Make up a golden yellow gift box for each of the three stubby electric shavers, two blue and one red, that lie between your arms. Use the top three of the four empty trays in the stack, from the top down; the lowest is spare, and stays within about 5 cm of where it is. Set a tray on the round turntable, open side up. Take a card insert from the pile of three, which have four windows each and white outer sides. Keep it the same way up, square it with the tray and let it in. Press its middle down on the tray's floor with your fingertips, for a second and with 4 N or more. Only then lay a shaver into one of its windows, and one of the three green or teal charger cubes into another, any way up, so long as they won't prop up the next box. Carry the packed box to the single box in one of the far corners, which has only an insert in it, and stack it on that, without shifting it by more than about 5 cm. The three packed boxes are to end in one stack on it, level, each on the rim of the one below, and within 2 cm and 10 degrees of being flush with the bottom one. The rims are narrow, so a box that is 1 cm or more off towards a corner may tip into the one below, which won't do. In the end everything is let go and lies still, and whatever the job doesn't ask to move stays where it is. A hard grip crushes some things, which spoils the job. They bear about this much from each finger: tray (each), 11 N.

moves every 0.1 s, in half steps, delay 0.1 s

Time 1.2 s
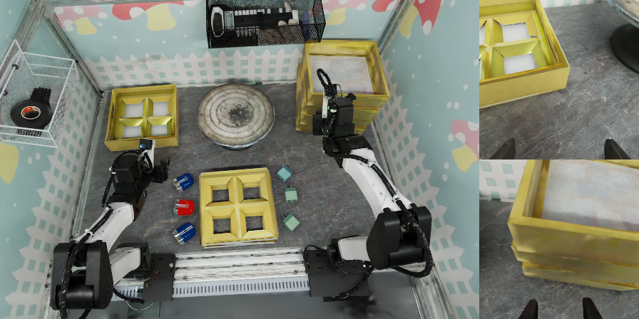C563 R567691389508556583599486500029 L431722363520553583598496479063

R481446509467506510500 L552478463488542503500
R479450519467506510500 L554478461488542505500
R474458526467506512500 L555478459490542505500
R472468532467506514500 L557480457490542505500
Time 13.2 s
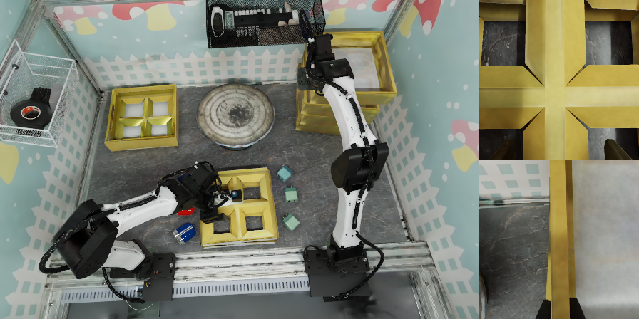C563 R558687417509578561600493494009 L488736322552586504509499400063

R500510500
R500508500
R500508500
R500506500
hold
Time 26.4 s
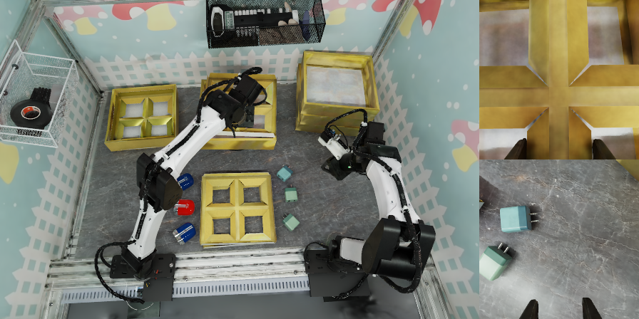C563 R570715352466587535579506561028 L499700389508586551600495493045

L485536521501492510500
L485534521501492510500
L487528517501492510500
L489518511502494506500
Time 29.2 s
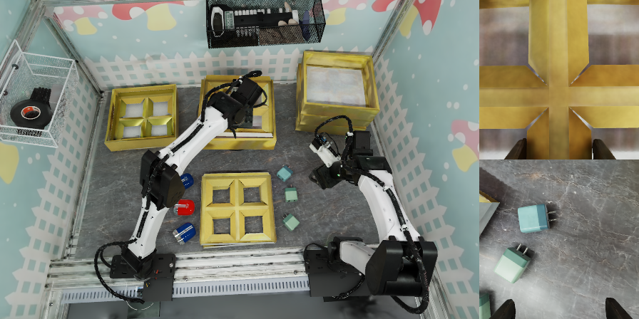C563 R560717344469588536583506556063 L497706392501586551600500498045

R474526470498554492500 L500514506
R474526470498546492500 L500510506
R478526469498552492500 L500508506
R478526471498560492500 L500508506
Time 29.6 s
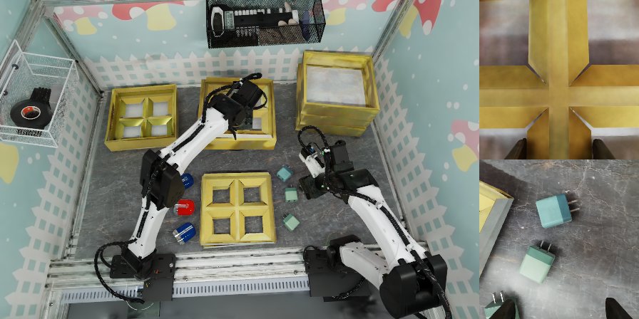C563 R554719339477590537590505544063 L497708392501586551600501498045

R480526473500552492500 L500506506
R483528475500554494500 L500506506
R491528479502556492500 L502506506
R487532477502550492500 L500506506
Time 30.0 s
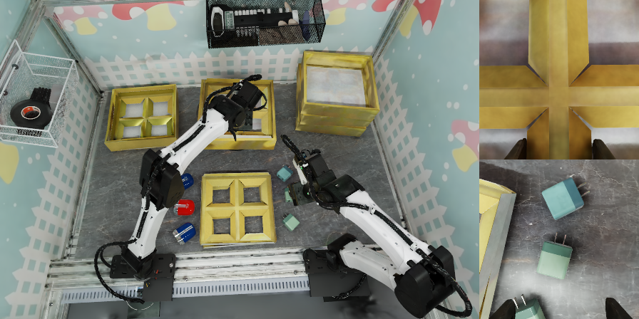C563 R547722333485591538596504528063 L497710392501586551600501498045

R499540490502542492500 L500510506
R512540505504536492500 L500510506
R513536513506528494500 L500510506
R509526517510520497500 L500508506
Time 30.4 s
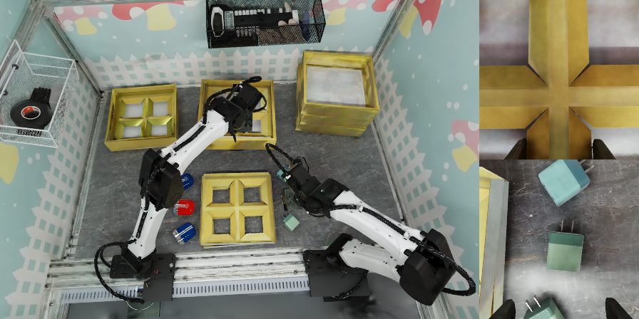C563 R544728329493593536599502514063 L496712392500586551600501498045

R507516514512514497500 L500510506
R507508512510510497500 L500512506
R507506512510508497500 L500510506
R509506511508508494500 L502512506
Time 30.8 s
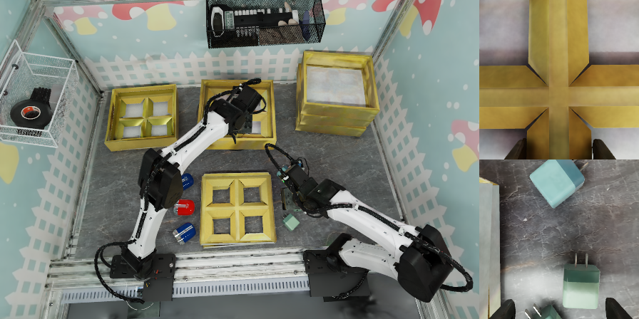C563 R544730330494593537600502509063 L496714392500586551600501498045

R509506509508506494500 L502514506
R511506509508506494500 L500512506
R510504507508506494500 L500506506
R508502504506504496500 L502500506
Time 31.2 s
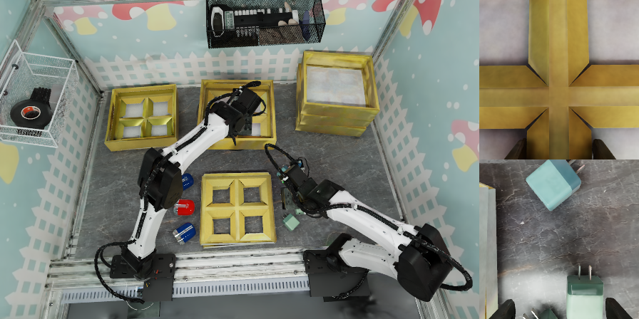C563 R544730331496592538600501507063 L496716392500586551600501498045

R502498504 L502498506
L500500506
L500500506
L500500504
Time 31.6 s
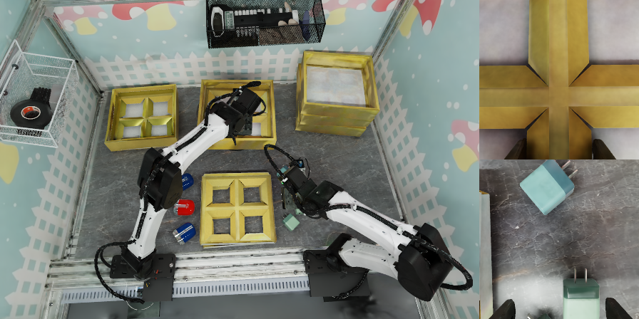C563 R545730332498591541600499506063 L497716392501586551600500498045

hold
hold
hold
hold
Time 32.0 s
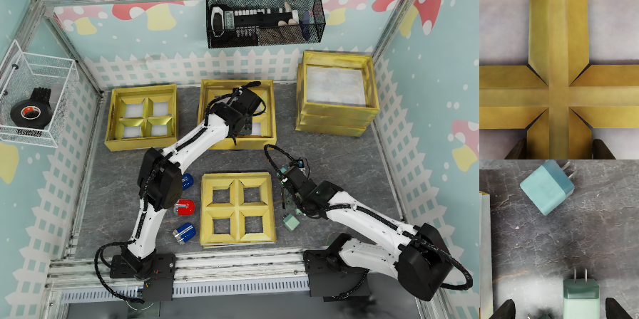C563 R545730332498591541600499506063 L496716393501585552600500498045

hold
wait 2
R509498491496504500506 L500500498498500500517
R515494481492510500506 L500500498498500500517
R526488466486520501500 L500484498500500500510
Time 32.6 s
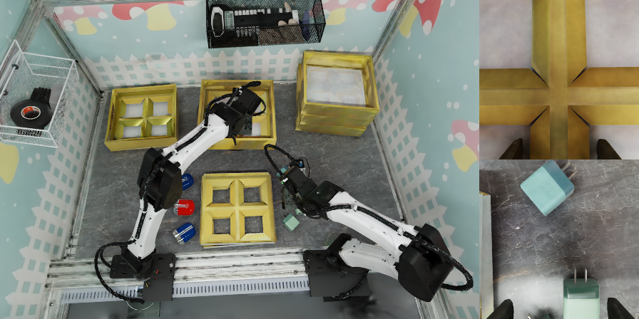C563 R545730331498591541600500505067 L496716393500585553600500499057

R533484454482528501500 L500468498
R527484454480528501500 L499458512502500500500
R519486459482526501500 L501456524506500498500
R510490467484522501500 L498472530
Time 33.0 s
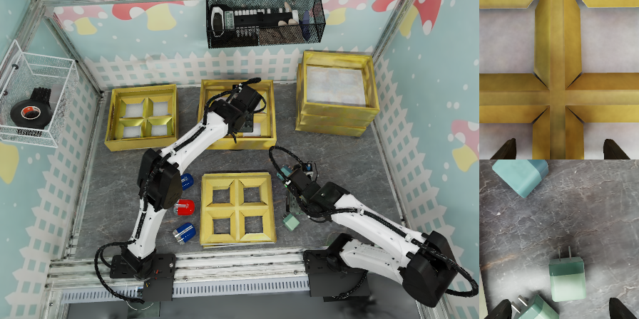C563 R549729326503594535600499494069 L497710394502584555600498499061

R508492472486518501500 L492498526500500506500
R505490478490514503500 L493516522496500508500
R503496486492510504500 L497538518493502512500
R501500490494508504500 L499552518491504511500
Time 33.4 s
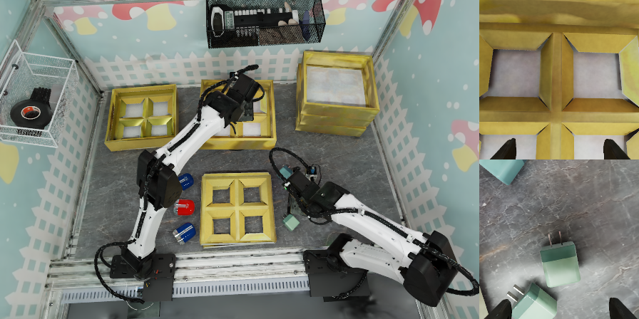C563 R550729323505595530599499486069 L497701398504580560600494501061

R498506494494506502500 L499554520493504512500
R500510494494506502500 L499548522493504512500
R502514494494506502500 L499540524497504510500
R504514492494504500500 L501538520496504508500
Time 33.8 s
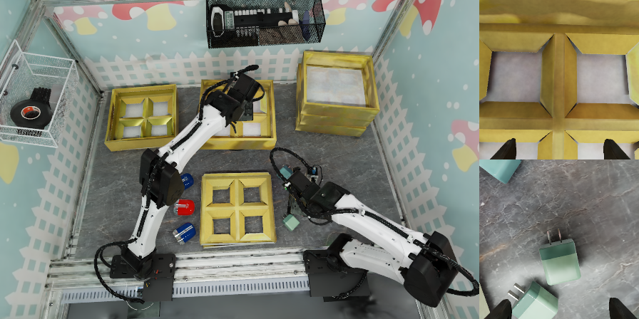C563 R551729322505595530599500483069 L496704400503580560600496501061

R502510494494502500500 L501540514496504508500
R498506498 L503540512496504508500
R498504498 L505540510496504508500
R498504498 L505540510494504508500
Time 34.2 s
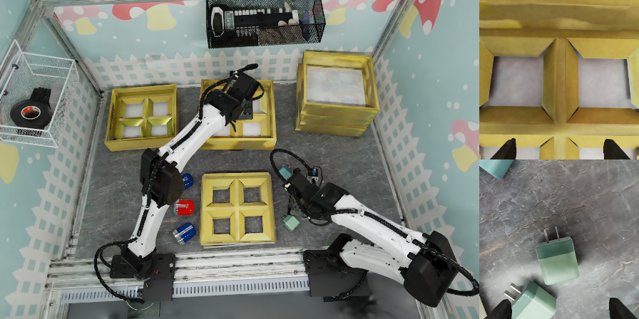C563 R551730322505596529599500483069 L496703401502580560600497501061

R500502498 L505540510494504508500
R500502498 L504536508494504506500
L500524502496502504500
L498506500
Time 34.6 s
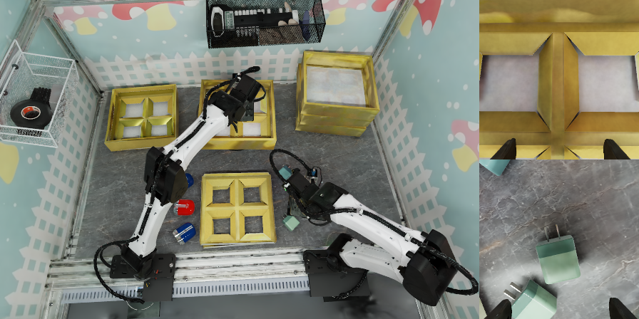C563 R551730321505596527599499483069 L497709402500581558600500499061

hold
hold
hold
R500516508 L500498498500500500460
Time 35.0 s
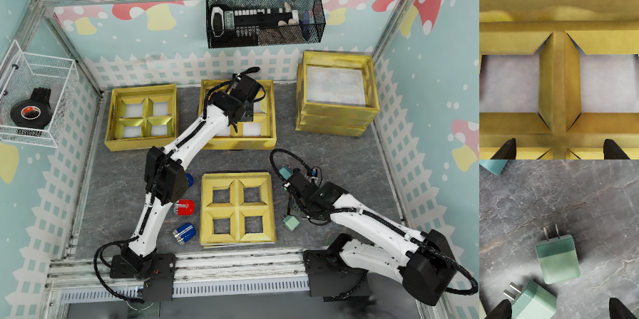C563 R551731321505596527598500483069 L497709402500581558600500499061

R501532514500502500500 L500498498500500500460
R501542516 L500498498500500500463
R501544514 L500498498500500500483
R495538514 L500508500500500500494
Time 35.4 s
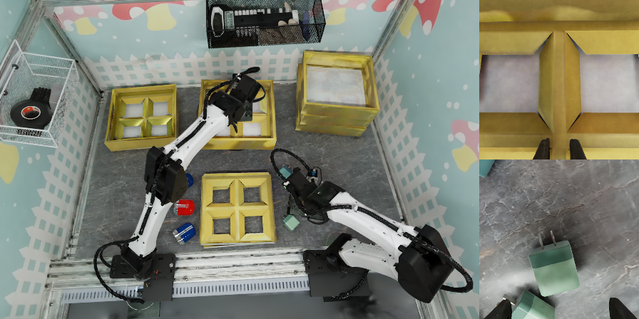C563 R552735323507597525598498480069 L497709402500581558600500499007

R495534516504496502500 L502516502
R495534514504496502500 L500528498494502502500
R497534514504496502500 L498530494492502502500
R497530512504496502500 L499536490490502503500
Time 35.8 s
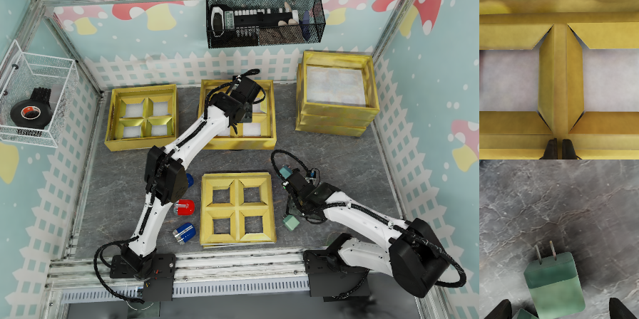C563 R552740324507597525598499479069 L496711402500582557600501499002

R497526510 L497544486488502505500
R497522510 L499544486488502505500
R498518506 L499542486488502505500
R498512504 L497548484486502505500
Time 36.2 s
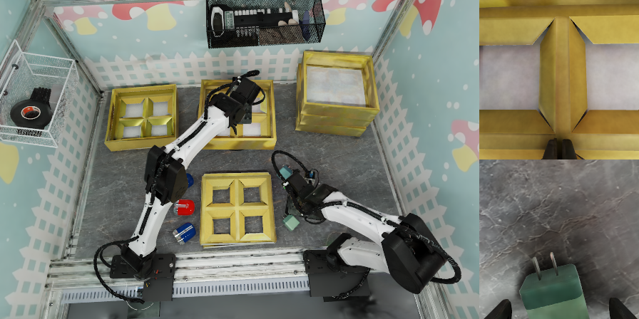C563 R552744326506596526598500479069 L496712402499583556600502499002

R498508502 L497554482484502507500
R500506500 L497558480482502507500
R502506498 L495564478479502509500
R502506496 L493568476477504509500
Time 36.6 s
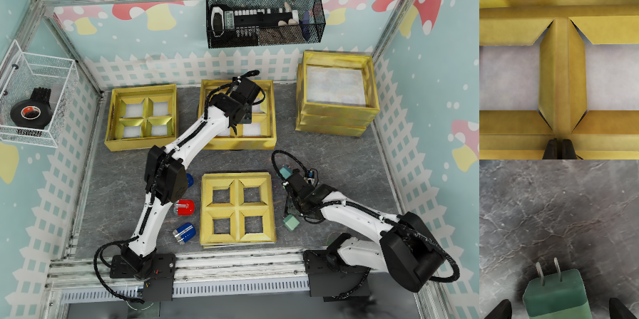C563 R551744326505596527598500480069 L496712402499582557600502499002

R502506496 L493566476477504509500
R502504498 L493566476479502509500
L493566476479502509500
L493566476479502509500
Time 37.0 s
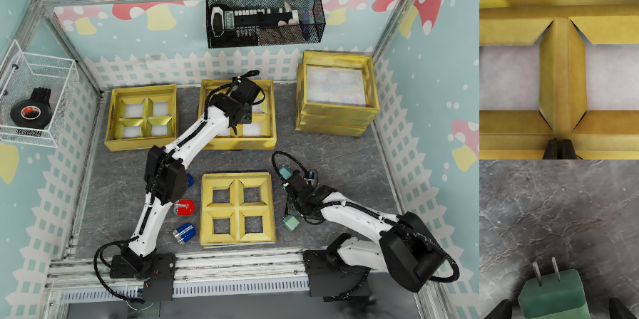C563 R552745326505596527598500481069 L496712402499582557600502499002

L493566476479502509500
L493568476477502509500
L493566476477502509500
L493566476477502509500
L493566476479502509500
L493566476479502509500
L493566476479502509500
L493566476477502509500
L493568476477502509500
L493566476479502509500
L493566476479502509500
L493566476479502509500
L493566476477502509500
L493566476477502509500
L493566476479502509500
L493566476479502509500
L493566476479502509500
L493566476477502509500
R500500500500500500464 L499548484486502505500
R500500500500500500463 L502528492492502502500
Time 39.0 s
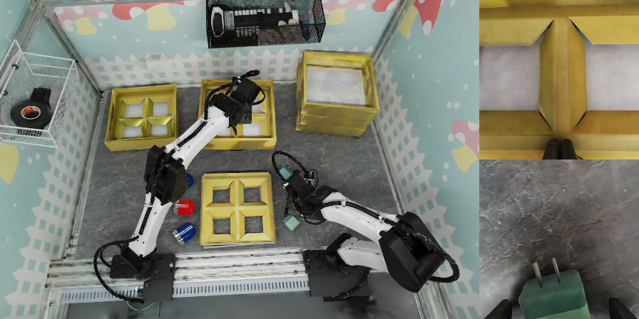C563 R552745326505596527598500481061 L496712402499582557600502499002

R500500500500500500480 L508504500500502498500
R500500500500500500487 L511480509508502494500
R500478498500500500487 L511454511513500491500
R498456496500500500487 L509430511517500489500
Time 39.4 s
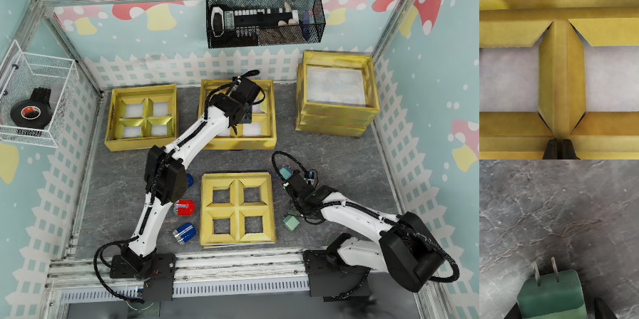C563 R552745326505596527598500481046 L496712402500582557600501499002

R492418502 L498404496515500491500
R485388511 L487374481515498491500
R472376530504498500490 L473358454510502493500
R468378540504496496490 L460358429506506494500
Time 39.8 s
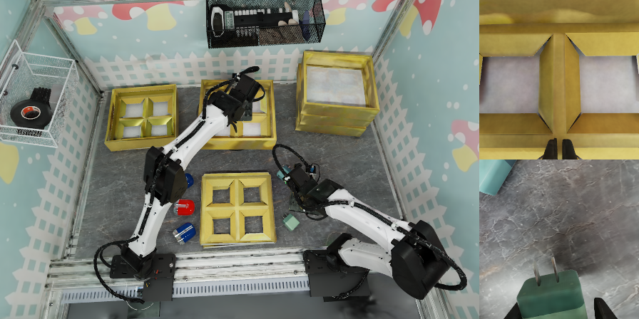C563 R550733328504596529598502481046 L496706402501580560600499499002

R469398540502494494490 L455396411500514496500
R474416536501494490490 L458444399492520500500
R478428533503492490490 L466486400486524501500
R487448523503494490490 L484498433490520501500
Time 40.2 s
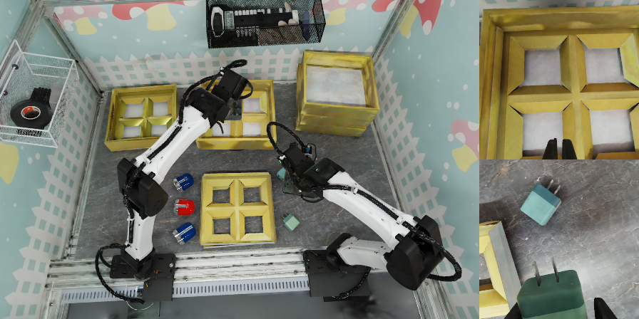C563 R543717336502595531598504482046 L488690389505580560600498494002

R484446527504494492490 L488500435492522500500
R480438533504492492490 L486496429492524498500
R471426544506492492490 L479494413492528498500
R478440537506494494490 L488480435496522494500
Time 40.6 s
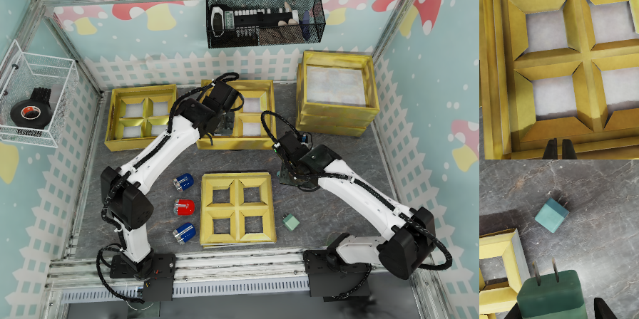C563 R540709341503595531599503484046 L483694378507585552599501485002

R480446535506494494490 L490482437498524494500
R480446537504494492490 L488494433494524496500
R471436548506492492490 L479512417490528499500
R475446541508494494490 L488502435492522498500
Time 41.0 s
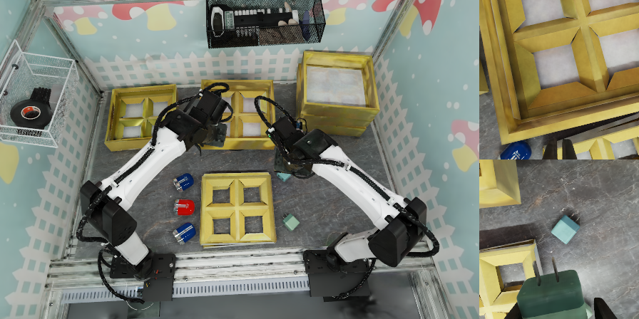C563 R535700347502594533599503486046 L479694368513587549597500475002

R477454541506494494490 L486504433494524498500
R475458547506494492490 L484510429492524498500
R464454562506494494490 L475524414490528501500
R471464550508494494490 L486512435492522500500
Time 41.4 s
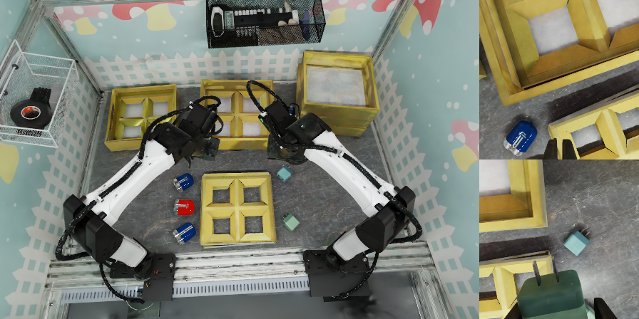C563 R529693355501593536599503489046 L474697357516589543594500466002

R473476550506494494490 L486514435492524500500
R473484556506494494490 L484522431490524499500
R459484574508494494490 L475536416488528503500
R470488560506494494490 L484522435492522500500
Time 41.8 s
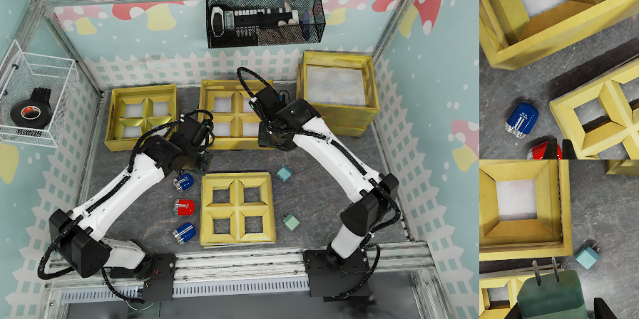C563 R522690365500592538600503492046 L469702346518591537590500456002

R470494558506494494490 L484522435492524502500
R470498560506496496490 L482528431490524501500
R461502576508496496490 L475538418488528503500
R470506560506496496490 L482526433490522501500
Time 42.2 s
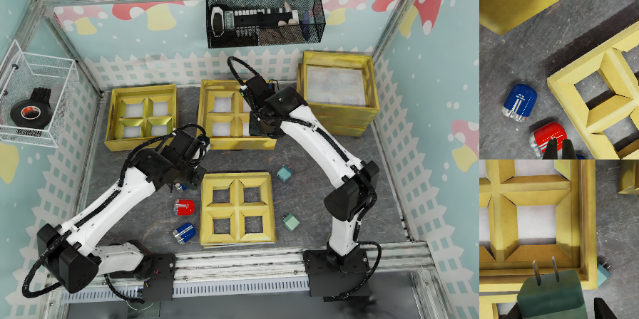C563 R517690373499592539600503494046 L465706339519593533586501449002

R473516556506496496490 L482526433490524503500
R475520555506496496490 L482530429490524503500
R466522568508496498490 L475542414488528505500
R471518556508496498490 L482530427488524503500
